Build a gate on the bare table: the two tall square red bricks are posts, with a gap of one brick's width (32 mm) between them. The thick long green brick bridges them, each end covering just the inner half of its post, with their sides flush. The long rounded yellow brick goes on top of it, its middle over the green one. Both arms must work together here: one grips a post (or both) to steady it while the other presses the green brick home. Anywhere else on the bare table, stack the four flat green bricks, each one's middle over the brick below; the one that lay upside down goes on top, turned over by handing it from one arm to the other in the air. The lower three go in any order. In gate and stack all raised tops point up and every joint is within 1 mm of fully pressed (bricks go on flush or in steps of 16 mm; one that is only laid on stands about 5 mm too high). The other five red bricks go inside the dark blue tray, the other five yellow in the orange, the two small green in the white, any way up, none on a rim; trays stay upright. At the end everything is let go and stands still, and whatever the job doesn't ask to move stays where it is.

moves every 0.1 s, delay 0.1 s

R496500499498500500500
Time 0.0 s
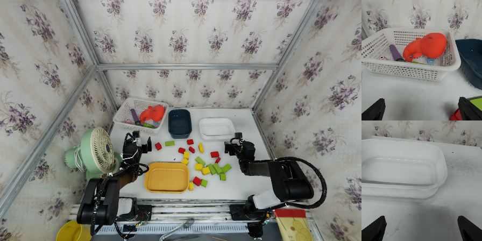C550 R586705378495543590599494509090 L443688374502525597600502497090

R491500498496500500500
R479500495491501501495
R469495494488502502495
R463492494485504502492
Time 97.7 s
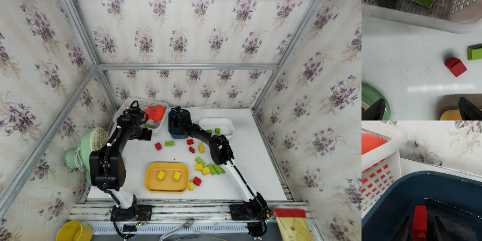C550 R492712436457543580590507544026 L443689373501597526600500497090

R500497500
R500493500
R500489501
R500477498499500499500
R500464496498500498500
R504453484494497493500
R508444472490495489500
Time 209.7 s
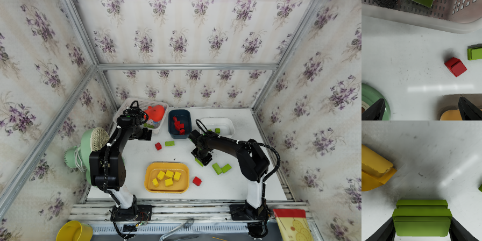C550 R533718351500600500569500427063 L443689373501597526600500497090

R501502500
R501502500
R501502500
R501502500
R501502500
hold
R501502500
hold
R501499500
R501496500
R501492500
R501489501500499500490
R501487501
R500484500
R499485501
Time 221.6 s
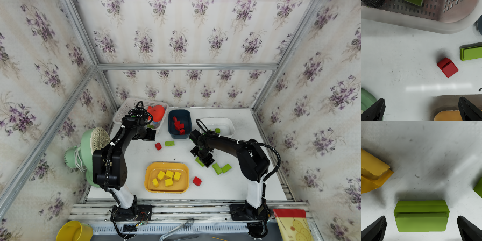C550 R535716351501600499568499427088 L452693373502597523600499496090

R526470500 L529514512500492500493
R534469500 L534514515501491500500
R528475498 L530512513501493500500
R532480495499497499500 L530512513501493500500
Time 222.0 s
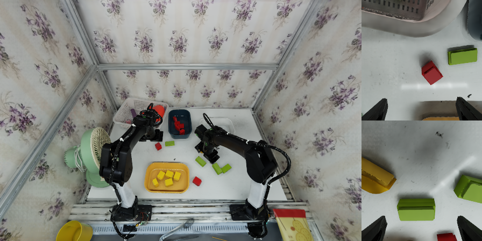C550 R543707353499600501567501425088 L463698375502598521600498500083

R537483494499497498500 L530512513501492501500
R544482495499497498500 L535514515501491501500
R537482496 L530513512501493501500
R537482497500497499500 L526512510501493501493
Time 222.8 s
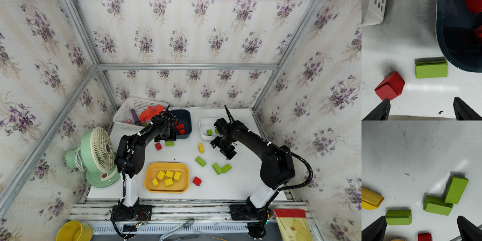C550 R565699355499600500566500425088 L480705379500598520600498509077

R527488494500496498500 L508506505500496502500
R524489495500496498500 L505504504501496502500
R522489495500496499500 L504504502500497502500
R519489496500497499500 L503505502500498502500
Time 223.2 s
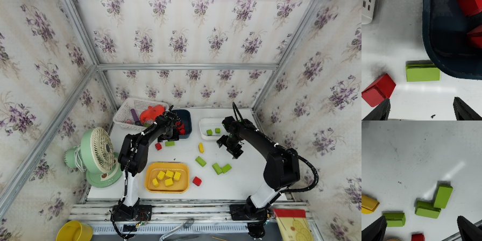C550 R572697354500600499567499426088 L483705380500598520599498511077

R515489496501497499500 L503505503
R509490497502497499500 L502505502
R508489498502497499500 L501504502
R509489499503498499500 L501503502
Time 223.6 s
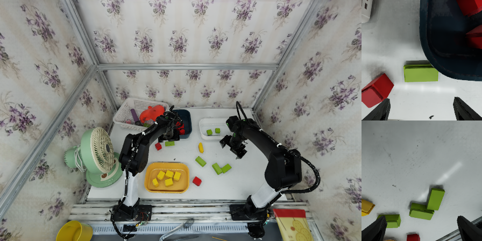C550 R575696354500600497568498427088 L484706380500598520599497512077

R512489500 L501503502
R512488501503499499500 L500503502
R509488500503499499500 L500503501
R505489500503498499500 L499502501
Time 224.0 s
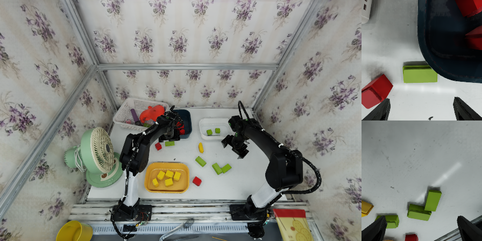C550 R578696354500600497568498427088 L484707380499598520599499512077

R503490500503498499500
R503490500503499499500
R503490500503499499500
R503490501503499499500
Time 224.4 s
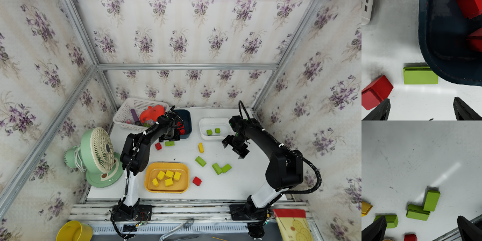C550 R578696353500600497568498427088 L484707381498598520599499512077

R502491501503499499500
R502494501
R501498500
hold
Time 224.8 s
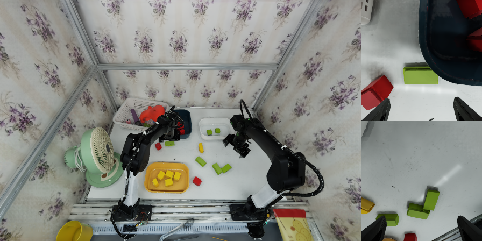C550 R579693354501600500569499428088 L484707381498598520599499512077

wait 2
L500508502
L499515504
L499522506
L498526506501499500500
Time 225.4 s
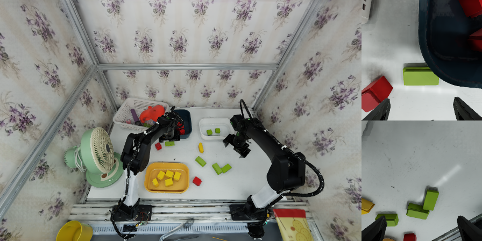C550 R579693354501600499569499428088 L484709381498598520599500512077

L498525505
L499522505
L499517506
L498513504
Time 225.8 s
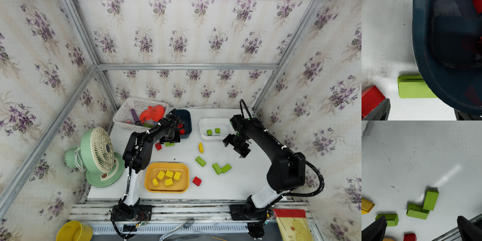C550 R579693354501600500569499428088 L484715382498598520599500512077

L497513503
L497513503
L496515502
L496516502
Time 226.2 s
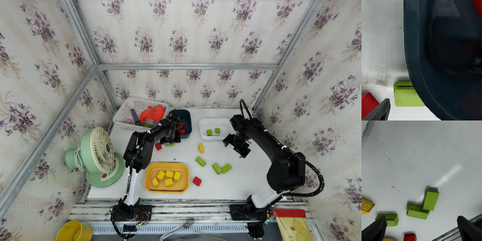C550 R579693354501600500569499428088 L485717383498598521599499512077

L495513501
L496509501
L495507500
L495506500
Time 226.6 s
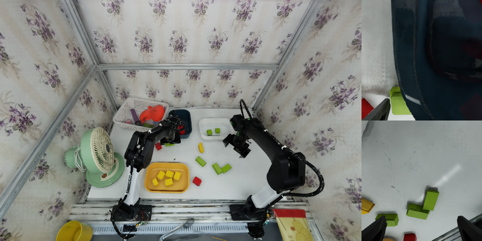C550 R579693354501600500569499428088 L485719384498598521599499512077

L495506500
L495505500
L495504500
L496503500
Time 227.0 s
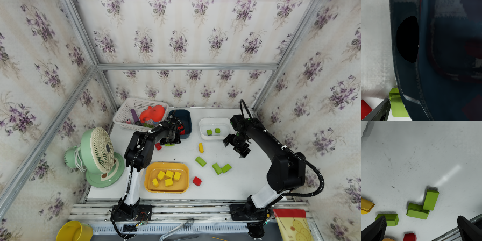C550 R579693354501600500569499428088 L484720383498598520599499513077

L497501501
hold
hold
hold
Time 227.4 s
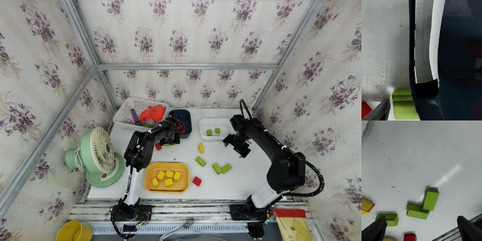C550 R579693354501600500569499428088 L484721383498598520599500513077

L500499501500500500460
L500499501500500500460
L501499500500500500460
L501499500500500500460
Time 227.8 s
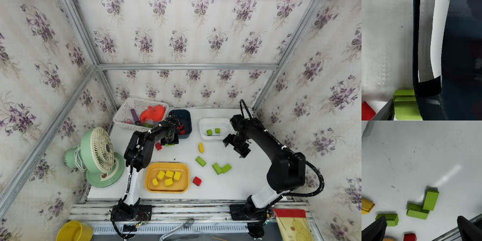C550 R579693354501600500569499428088 L483721383498598520599500513063

L501500500500500500460
L501497500
L501495500
L504487498500502500490
L507479496500503500490
L519476489499510500490
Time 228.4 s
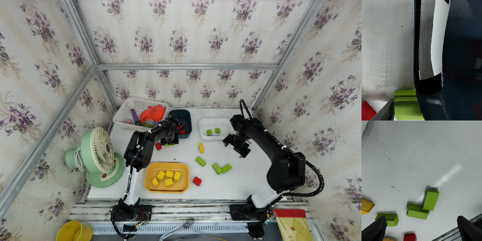C550 R579693354501600499569499428088 L483720383497598520599500513063

L531474481499515499490
L530477480499515499490
L536477476500518498490
L538475476501519497490
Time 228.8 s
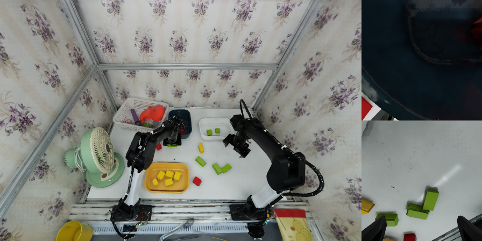C550 R579693354501600499569499428088 L490718378498598518600503499063

L537475478501519497490
L539476475500520496490
L542478473500521496490
L539478475500520496490
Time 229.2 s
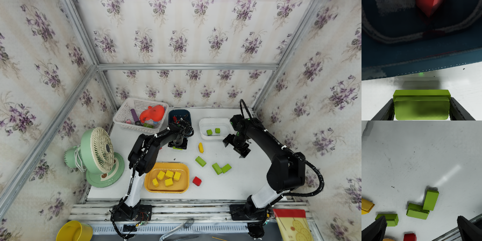C550 R579693354501600499569499428088 L500717372500599517598503481063

L541475475501520495490
L543474475501521495490
L539474477501519495490
L541474475501520495490
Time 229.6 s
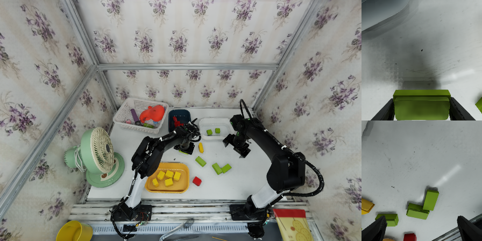C550 R579693354501600499569499428088 L511715365504599516592503462063

L541477473501521495490
L538479474500520496490
L537481474500519496490
L533483477500517496490
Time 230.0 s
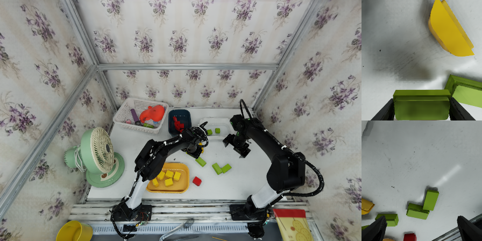C550 R579693354501600499569499428088 L522711359508598517584502445063

L529487478499515497490
L524491480499514498490
L520493483498511498490
L516499485498509498490
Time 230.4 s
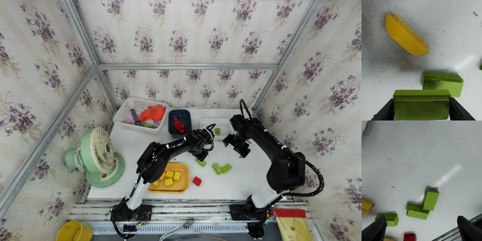C550 R579693354501600499569499428088 L529708355512598518576502435063

L514503487497507498490
L513505488498507498490
L514505488498506498490
L514504489498506498490
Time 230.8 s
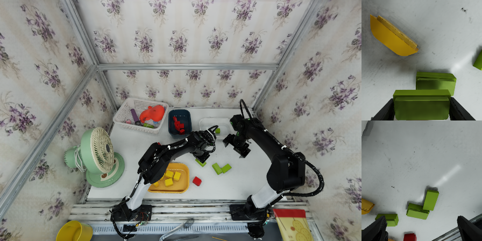C550 R579693354501600499569499428088 L530709353512598517573503431063

L512506490498504498490
L510507492498504497490
L509504493498503497490
L508503492498503497490
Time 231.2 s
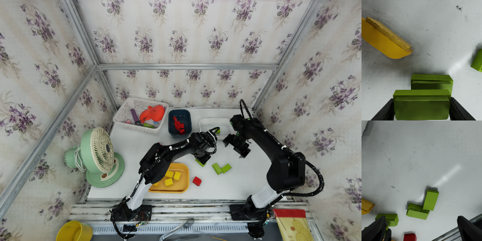C550 R579693354501600499569499428088 L532711353512598517571503430063

L507502492498502498490
L507503492498502498490
L506502491497502498490
L506502491497502498490
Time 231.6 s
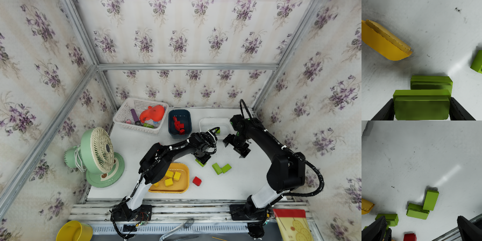C550 R579693354501600499569499428088 L532711353513598517571502429063

L505502492498502498490
L504502494
L502501497
L502498500
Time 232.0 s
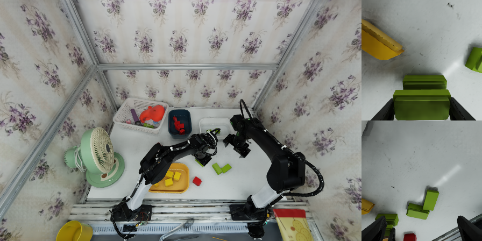C550 R579693354501600499569499428088 L533712350514598514570500428063

L501498501
L500498501
L500498501
L499498501
L499498501
L499498501
L500498501
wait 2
L501501499
L501503498
L501503499
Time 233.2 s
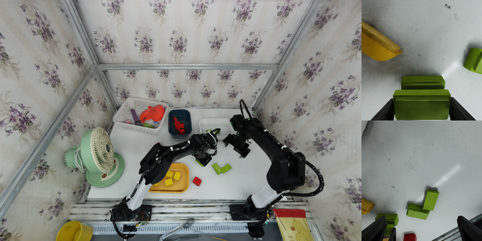C550 R579693354501600499569499428088 L534712350515598514570500428063

L501503499
L502501500
L501502499
L501502499
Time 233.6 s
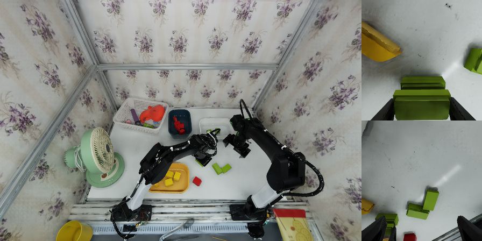C550 R579693354501600499569499428088 L534712350515598514570500428063

L501502499
hold
hold
hold
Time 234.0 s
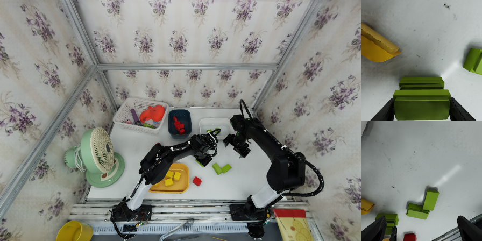C550 R579693354501600499569499428088 L534712350516598514569500428063

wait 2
L499502500
L499503500
L500504500
L500504500
L500504500
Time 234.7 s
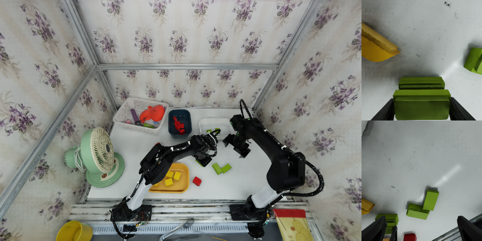C550 R579693354501600499569499428088 L534713350515598514569500428063

L500504500
L500503501
L501503501
L501503500
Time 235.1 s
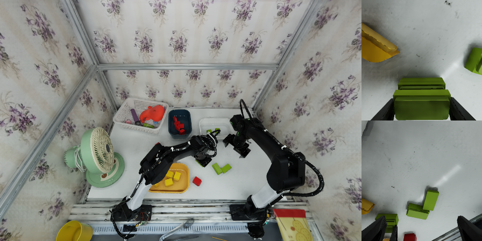C550 R579693354501600499569499428088 L534714350516598515569500428063

L500504500
L500504500
L500504500
L500504500
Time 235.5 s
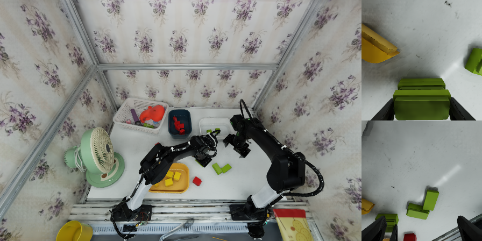C550 R579693354501600499569499428088 L534714350516598515569500428063

L500504500
L500504500
L499504500
L499504500
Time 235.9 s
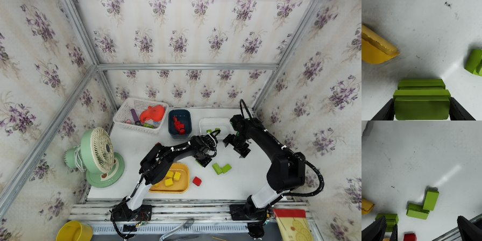C550 R579693354501600499569499428088 L534714350516598515569500428063

L500503500
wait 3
L498503499499499501490
L497504498498499502490
L493514495496500505490
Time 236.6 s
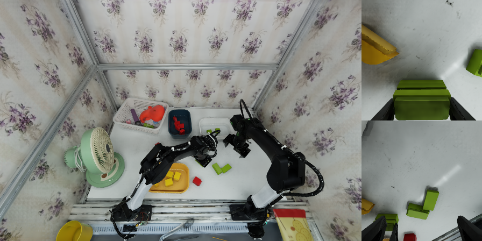C550 R579693354501600499569499428088 L534715350516598515570500428063

L490522492495500507490
L489523492495500507490
L489524492495500507490
L489526491494500507490
L488527491494500507490
L488528491494500507490
L488528491495500508490
L488528491494500508490
L488528491494500508490
L488528491494500507490
L488528491494500507490
L488528491495500507490
L488528491495500507490
L488528491495500508490
L493518495497500505490
L497507498499500502490
L498505499499500501490
L499504499
L499504499
L499504499
L499504499
L499504499
L499504499
L499504499
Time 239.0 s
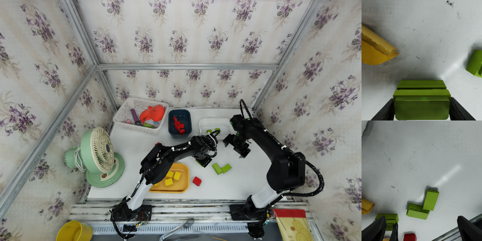C550 R579693354501600499569499428089 L534715350515598514570500428063

L498504499
L498504499
L498504499
L498504499
L498504499
L498504499
L498504499
L497503498
L497503498
L493513494497500504490
L489521492495500506490
L489523491495500506490
L488524491495500507490
L488525491495500507490
L488526491495500507490
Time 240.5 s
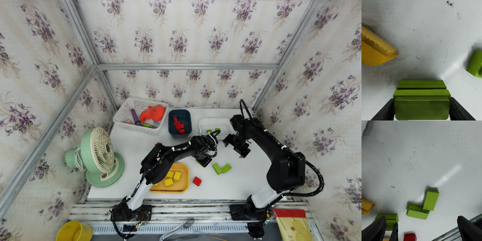C550 R579693354501600499569499428089 L534716350515598514570500428063

L488524491495500506490
L488523491495500506490
L487523490495500507490
L487523491495500507490
L487523491495500507490
L488523491495500506490
L488523491495500506490
L488523491495500506490
L487524491495500507490
L492513494498500504490
L497502498500500501490
L498501499
L499499499500500500490
L499499499
L499500498
L499499499
L499500499
L499500499
L499500499
L499499499
L499500499
L499500499
L499500499
L499500499
L499499499
L499499499
L499500499500500500528
L499500499500500500528
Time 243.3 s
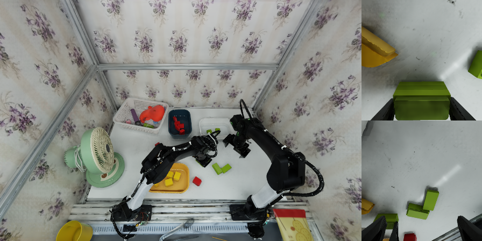C550 R579693354501600499569499428089 L534716350515598514570500428065

L499499499500500500525
L500493500
L503487502502500497500
L503487502502500497500
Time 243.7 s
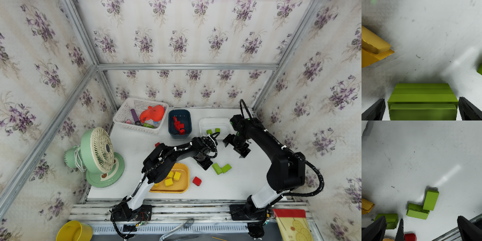C550 R579693354501600499569499428089 L533719349512599512570500428089

R505500500 L502483501502500497500
R509500500 L502479500502500497500
R522500500 L504467497503501496500
R533500499 L506457493503502495500
R535500499 L517453489506504492495
R532500497500497500500 L528453487508505488495
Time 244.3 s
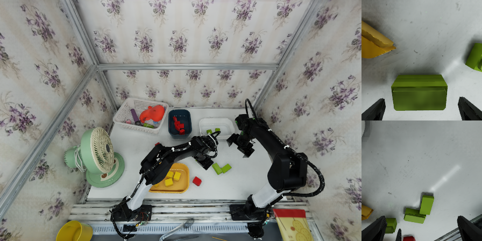C550 R588694355501600499566499425089 L534712347515598514569500427088

R526499497500495500500 L534458487509506486500
R519499496500495500500 L541469487510506485472
R513499496500496500500 L545479489511506484472
R509499497501496500500 L546486489512505484485
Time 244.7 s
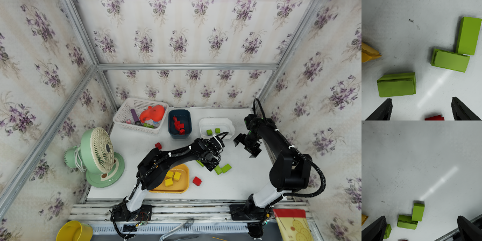C550 R595694355500600499567499426089 L545704340528594519562497422058

R506499497501497500500 L536489493510503487500
R504499497 L532491498510502487492
R502498496 L529491502510501488492
R501498496 L526494503510501489500
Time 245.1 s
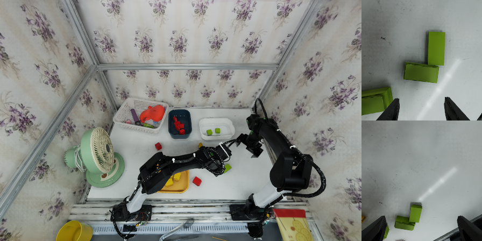C550 R596694354500600499568499427089 L554705335537590522557496418050

R501498496 L524494504510501490500
R501498497 L522495503509501490500
R500498499 L519495503507501492500
L515495505506500493500
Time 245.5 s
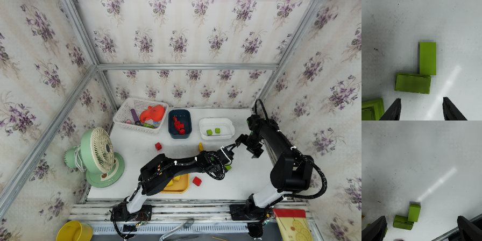C550 R597693354500600499569499427089 L559706333543587526555497417050

L514495506506500494500
L513498505506500495500
L512500504505500495500
L513502503505500495500
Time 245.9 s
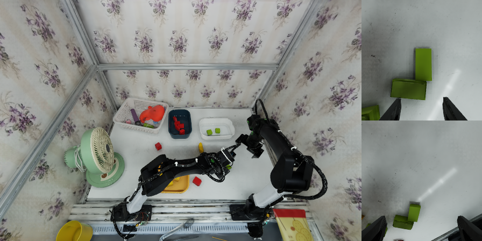C550 R597693354500600499569499428089 L561705333547584528554497416050

L511502504505500496500
L509502505504499497500
L507502506503499498500
L505503506503499498500
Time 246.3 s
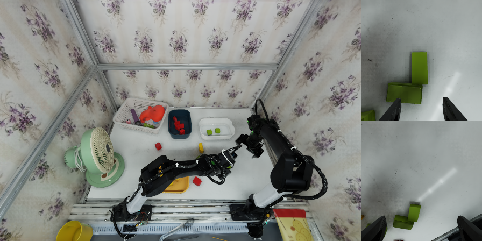C550 R597693354500600499569499428089 L563705332549582529554498416050

L504503506503499499500
L504503506503499499500
L504503505
L503503503
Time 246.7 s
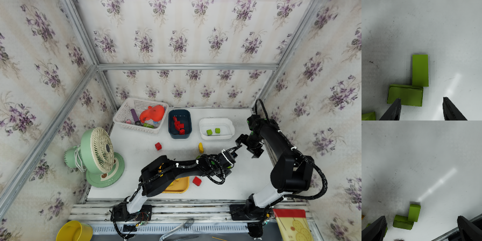C550 R597693354500600499569499428089 L564705333549581531554499416050

L502502502
hold
L501498500
hold
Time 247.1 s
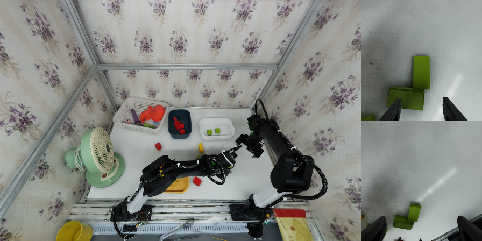C550 R597693354500600499569499428089 L564706334549581532555499416050

hold
L505506504
L510514507
L514520511
L515519512
L514512511501500498500
